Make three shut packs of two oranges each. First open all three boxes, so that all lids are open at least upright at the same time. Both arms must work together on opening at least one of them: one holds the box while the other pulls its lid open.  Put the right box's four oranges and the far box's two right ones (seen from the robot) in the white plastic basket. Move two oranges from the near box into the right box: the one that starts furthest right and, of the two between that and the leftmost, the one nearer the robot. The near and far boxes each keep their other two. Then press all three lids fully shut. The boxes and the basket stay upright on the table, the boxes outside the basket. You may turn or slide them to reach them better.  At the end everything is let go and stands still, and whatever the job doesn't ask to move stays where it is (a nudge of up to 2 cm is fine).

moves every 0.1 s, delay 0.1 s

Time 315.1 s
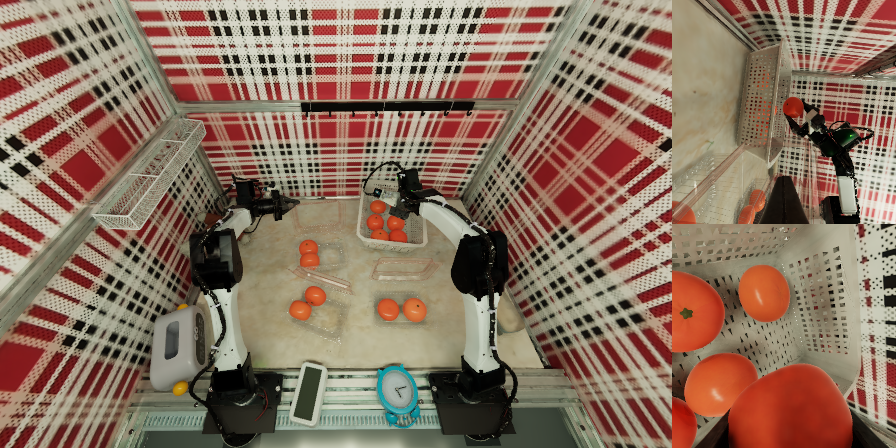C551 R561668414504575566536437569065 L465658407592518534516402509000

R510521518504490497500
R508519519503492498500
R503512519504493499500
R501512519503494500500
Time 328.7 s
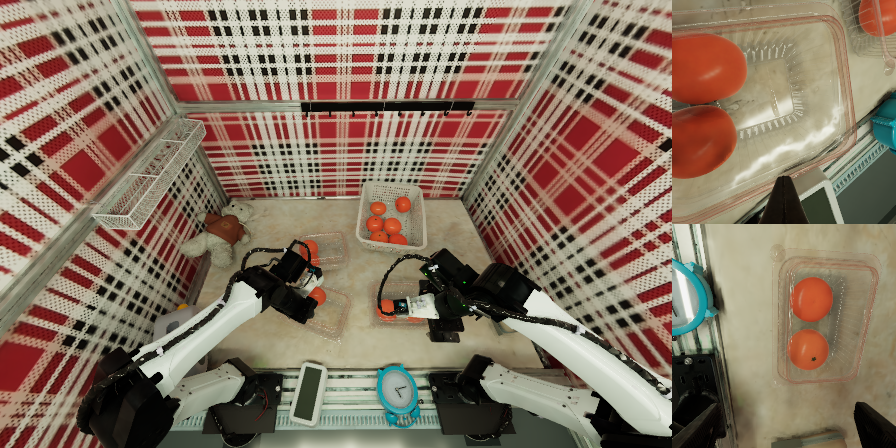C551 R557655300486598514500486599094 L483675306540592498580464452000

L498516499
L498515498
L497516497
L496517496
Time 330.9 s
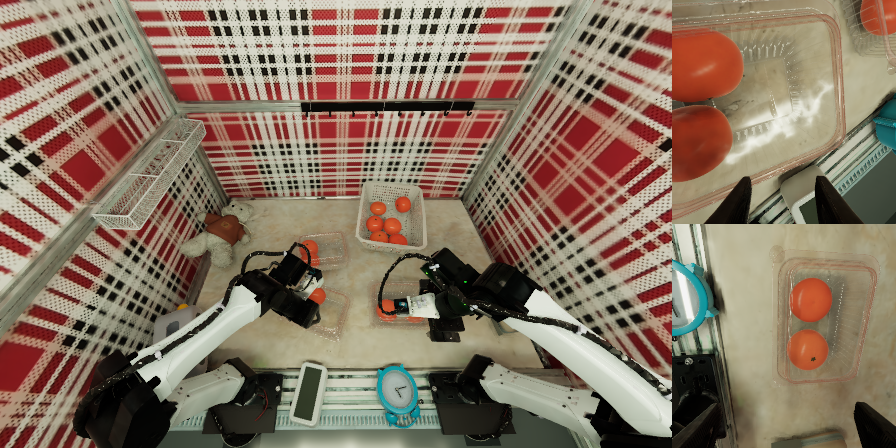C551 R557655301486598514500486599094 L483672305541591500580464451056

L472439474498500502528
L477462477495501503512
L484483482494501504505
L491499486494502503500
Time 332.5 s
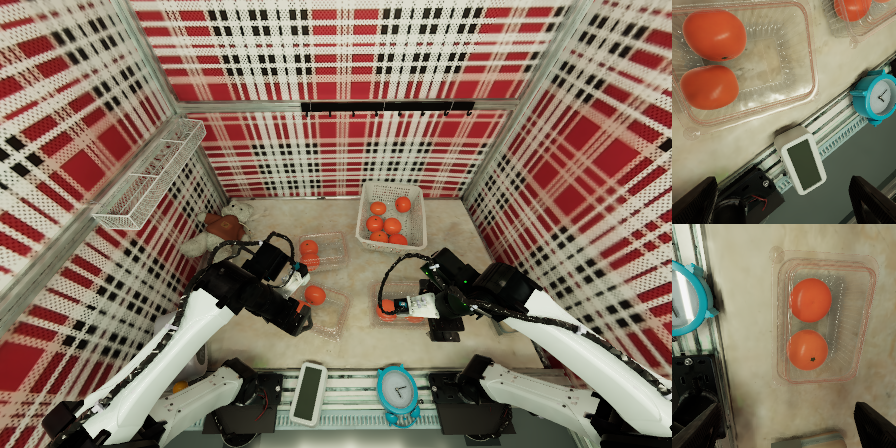C551 R557655301486598514500486599094 L475655298539592498580465451093

hold
hold
hold
hold
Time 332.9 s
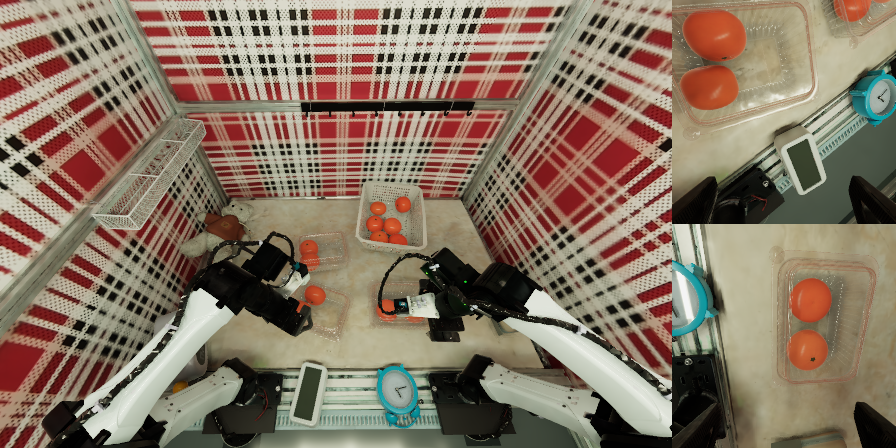C551 R557655301486598514500486599094 L475655298539592498580465451093

hold
hold
hold
hold
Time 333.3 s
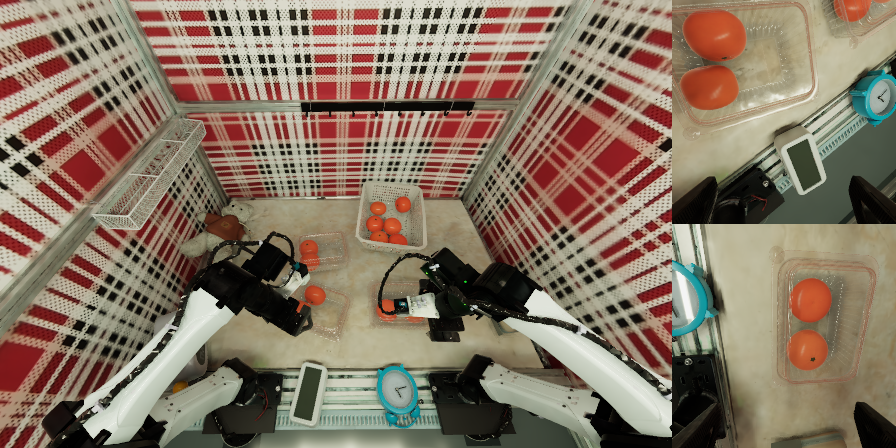C551 R557655301486598514500486599094 L475655298539592498580465451093

hold
hold
hold
hold
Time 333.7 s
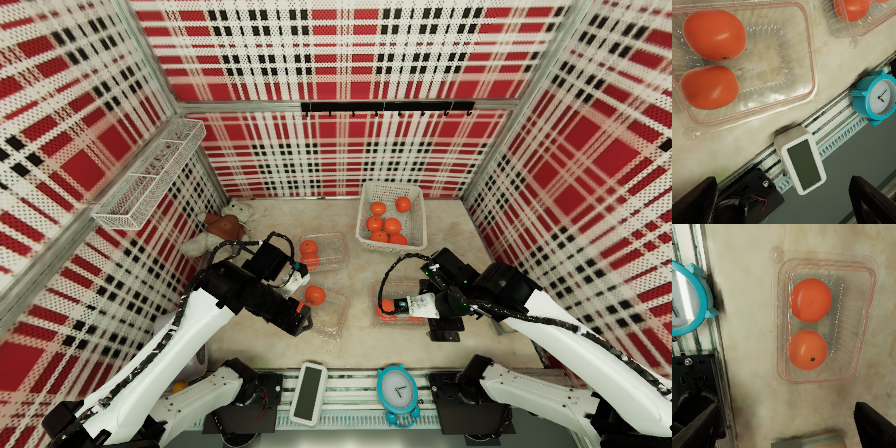C551 R557655301486598514500486599094 L475655298539592498580465451093

done
